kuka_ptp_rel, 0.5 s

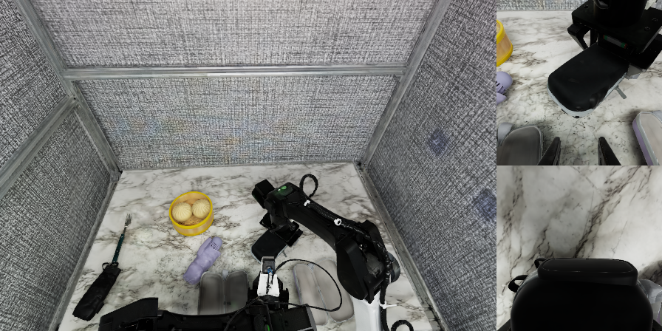R joints 31 117 97 -69 9 77, 350 -119 85, 10 -13 -99, -72 -70 2, 83. L joints -82 103 69 -32 -60 -65, 196 -51 136, 88 -8 -46, -8 -100 3, 31. Camera -64 19 864, 69 -4 -72, -5 -100 1

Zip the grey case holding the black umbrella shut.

R: PTP_REL {A1 -0.21, A2 1.23, A3 1.86, A4 -3.37, A5 -0.22, A6 13.48}
R: GRIP(41.5)
L: PTP_REL {A1 2.41, A2 5.04, A3 3.20, A4 6.79, A5 1.22, A6 5.43}
L: GRIP(29.9)
